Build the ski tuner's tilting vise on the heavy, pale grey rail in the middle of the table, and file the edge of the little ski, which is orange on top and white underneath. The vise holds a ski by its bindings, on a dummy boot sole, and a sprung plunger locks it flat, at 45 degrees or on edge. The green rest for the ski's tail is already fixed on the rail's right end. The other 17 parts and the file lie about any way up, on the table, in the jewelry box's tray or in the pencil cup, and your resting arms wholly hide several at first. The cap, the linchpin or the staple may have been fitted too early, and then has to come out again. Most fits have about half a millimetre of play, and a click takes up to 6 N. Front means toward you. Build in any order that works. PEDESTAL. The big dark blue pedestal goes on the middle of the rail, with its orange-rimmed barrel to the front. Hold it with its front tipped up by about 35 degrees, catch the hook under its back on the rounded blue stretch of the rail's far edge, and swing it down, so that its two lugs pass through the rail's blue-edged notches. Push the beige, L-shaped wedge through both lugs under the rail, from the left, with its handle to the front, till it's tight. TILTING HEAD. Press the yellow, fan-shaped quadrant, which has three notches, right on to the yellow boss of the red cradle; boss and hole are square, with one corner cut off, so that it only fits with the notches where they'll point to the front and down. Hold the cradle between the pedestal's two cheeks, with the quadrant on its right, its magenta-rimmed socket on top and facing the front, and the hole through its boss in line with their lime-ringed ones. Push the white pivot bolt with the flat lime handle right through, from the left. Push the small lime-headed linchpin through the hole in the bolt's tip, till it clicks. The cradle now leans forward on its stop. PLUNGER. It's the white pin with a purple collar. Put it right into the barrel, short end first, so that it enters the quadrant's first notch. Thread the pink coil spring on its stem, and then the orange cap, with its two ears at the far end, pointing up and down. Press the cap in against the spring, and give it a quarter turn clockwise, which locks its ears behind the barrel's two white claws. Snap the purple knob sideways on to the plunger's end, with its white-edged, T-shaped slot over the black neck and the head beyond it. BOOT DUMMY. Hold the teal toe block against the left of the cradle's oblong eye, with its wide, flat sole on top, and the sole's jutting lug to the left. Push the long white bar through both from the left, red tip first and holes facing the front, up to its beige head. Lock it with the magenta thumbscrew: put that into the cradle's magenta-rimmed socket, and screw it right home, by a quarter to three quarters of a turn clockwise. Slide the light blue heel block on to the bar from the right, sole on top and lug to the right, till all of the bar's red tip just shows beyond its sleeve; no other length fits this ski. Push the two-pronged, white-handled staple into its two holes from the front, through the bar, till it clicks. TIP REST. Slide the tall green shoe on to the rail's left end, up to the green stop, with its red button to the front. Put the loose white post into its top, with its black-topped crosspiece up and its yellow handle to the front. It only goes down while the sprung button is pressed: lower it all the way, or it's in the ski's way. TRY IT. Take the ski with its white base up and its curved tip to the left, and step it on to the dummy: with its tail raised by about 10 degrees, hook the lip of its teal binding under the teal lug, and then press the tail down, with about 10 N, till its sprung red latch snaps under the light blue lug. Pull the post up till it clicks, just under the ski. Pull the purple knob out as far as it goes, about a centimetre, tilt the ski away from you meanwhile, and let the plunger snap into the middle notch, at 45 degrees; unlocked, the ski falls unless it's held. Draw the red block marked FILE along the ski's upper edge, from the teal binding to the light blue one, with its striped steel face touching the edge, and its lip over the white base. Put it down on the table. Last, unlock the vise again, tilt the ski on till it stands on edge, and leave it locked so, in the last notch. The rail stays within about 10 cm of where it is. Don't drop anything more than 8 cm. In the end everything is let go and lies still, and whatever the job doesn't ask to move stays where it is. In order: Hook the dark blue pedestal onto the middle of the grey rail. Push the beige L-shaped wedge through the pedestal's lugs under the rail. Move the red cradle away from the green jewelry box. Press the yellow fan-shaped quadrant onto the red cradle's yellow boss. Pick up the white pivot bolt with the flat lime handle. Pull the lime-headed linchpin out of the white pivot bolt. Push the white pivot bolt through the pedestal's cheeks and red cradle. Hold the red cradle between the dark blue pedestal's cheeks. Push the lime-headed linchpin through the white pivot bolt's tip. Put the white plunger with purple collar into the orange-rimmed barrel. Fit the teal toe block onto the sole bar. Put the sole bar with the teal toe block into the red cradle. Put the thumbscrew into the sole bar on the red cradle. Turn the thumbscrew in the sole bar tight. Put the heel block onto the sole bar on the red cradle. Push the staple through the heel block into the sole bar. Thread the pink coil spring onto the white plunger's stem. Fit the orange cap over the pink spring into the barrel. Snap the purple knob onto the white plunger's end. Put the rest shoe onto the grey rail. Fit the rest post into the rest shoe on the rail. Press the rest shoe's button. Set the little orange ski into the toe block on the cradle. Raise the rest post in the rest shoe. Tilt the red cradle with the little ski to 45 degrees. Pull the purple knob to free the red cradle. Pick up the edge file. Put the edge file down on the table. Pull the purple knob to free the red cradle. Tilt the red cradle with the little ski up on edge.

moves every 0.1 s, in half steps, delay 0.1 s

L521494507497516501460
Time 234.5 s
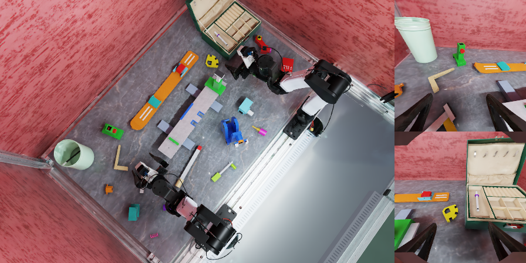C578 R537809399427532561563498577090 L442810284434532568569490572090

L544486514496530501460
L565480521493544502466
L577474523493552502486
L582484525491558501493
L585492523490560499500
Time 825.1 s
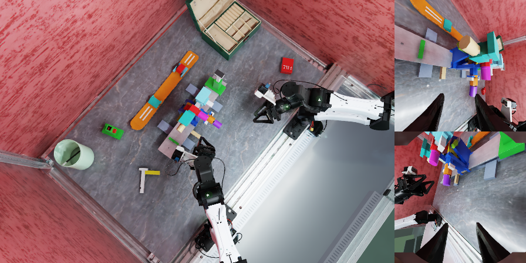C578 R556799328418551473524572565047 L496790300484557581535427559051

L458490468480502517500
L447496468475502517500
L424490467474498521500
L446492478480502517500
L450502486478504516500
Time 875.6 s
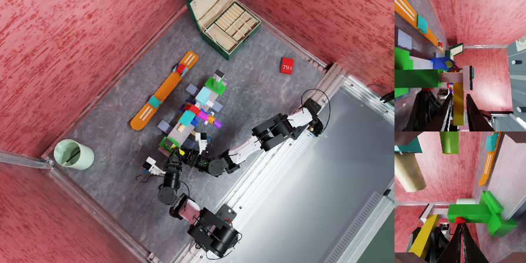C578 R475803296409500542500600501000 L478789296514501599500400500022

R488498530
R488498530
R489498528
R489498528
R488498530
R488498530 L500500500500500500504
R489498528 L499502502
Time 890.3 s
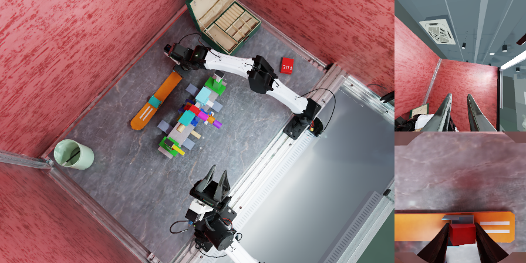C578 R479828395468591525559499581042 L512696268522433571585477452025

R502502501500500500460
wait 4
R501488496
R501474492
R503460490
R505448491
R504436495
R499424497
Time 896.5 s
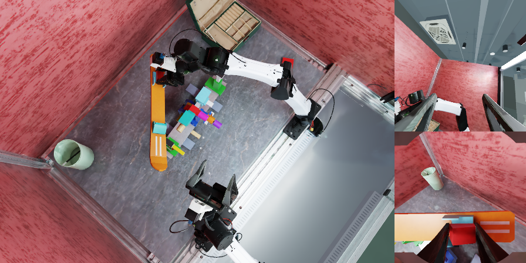C578 R461764357415552489493510599042 L511696268521433571585477453077

R497428444505474529490
R501422439507472532490
R504416436507470536490
R505432447507474530490
R509424440508472534490
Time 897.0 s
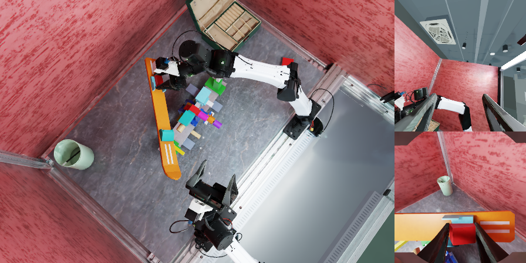C578 R462753347411541478478504597042 L511696268521433571585477453077

R511418434509470537490
R510434444507474530490
R515426440509472532490
R520422437510470535490
R518438449507476530490
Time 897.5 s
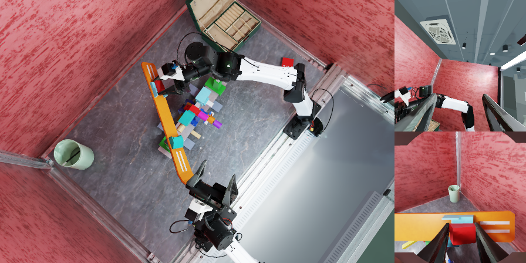C578 R465742339410529468465495594042 L511696268521433571585477453077

R523434442509474532490
R529430438512472535490
R523446449509476530490
R529440444510474533490
R536436440512472535490
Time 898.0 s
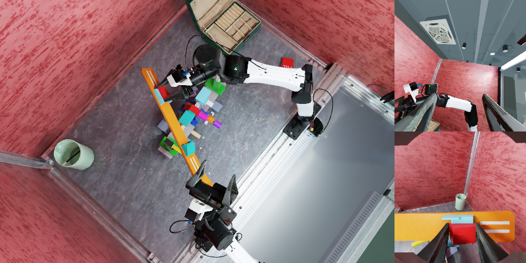C578 R470733330412517457454484587042 L511696268521433571585477453077

R528452452510478528490
R536446447510476533490
R541444444512476535490
R551444439513472538490
R559440435514470540490
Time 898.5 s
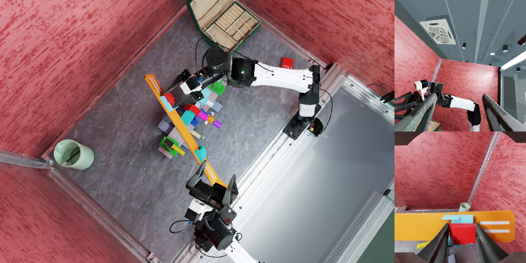C578 R477725321417506445446471579042 L511696268521433571585477453077

R565438435516470543490
R567442435515472545490
R568450440515472545490 L497516510497508491500
R569458442516474543490 L494532519493514483500
R570464447516474543490 L491548529489520475500
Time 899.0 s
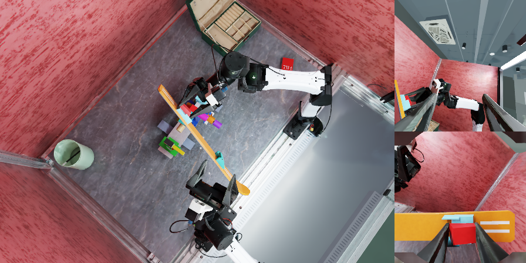C578 R491714309429492430442451565042 L512696268522433570583476450077

R571468449516476543490 L485562535486522470500
R573470450516476543490 L487564534486522470500
R574474452516478543490 L491562529488522471500
R548484467511484531490 L496560524490522472500
R523494482507492519490 L499558523490522472500
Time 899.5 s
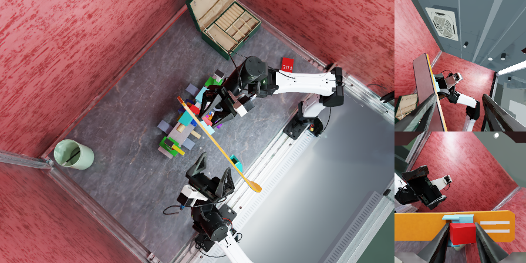C578 R507708300444483419447431550042 L510708275520436574570456443077

R498504493503498509490 L503558522490524472500
R486514498 L504560520490522472500
R484518499 L505558516492522474500
R481518500 L506550513493518477500
R481516500499504496490 L506540508495516482500
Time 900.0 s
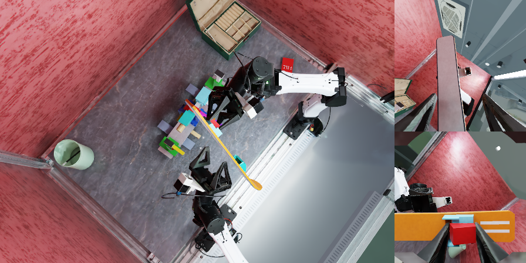C578 R509706299447482417450427548042 L510719281519439577552440439077

R483514501 L506526500497510489500
R483512501497504495490 L505522497499508491500
R482512503497504495490 L507522498499508491500
R484510503497504495490 L509524499499510491500
R491506503 L509524499499508491500
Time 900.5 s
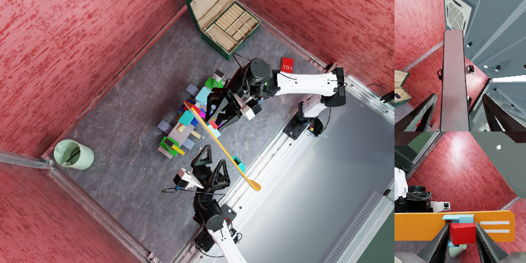C578 R507708298446482418450428548042 L511723282519440578544434439077

L509524499501508492500
L509524499501508492500
L505520497500506494500
L504514495
R504498499 L504508493
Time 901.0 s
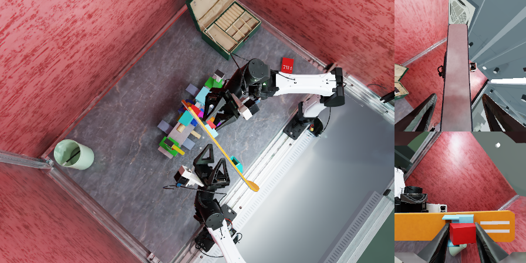C578 R506708299445482418450429549042 L512726283519441579539431439077

L505508491
L505508491
R502498501 L507508492
R502496501 L506504494
R504496499 L504498493
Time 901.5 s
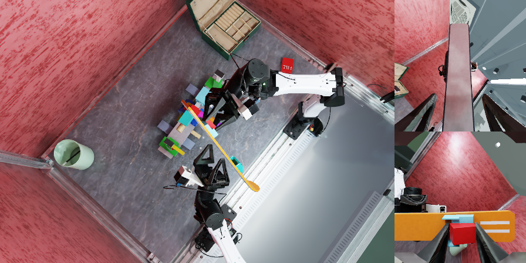C578 R506709299445482418450429549042 L512728283519441579538430439077

R504496499 L504496495
R503496499 L501498496
R503496499
R502496501
R502496501
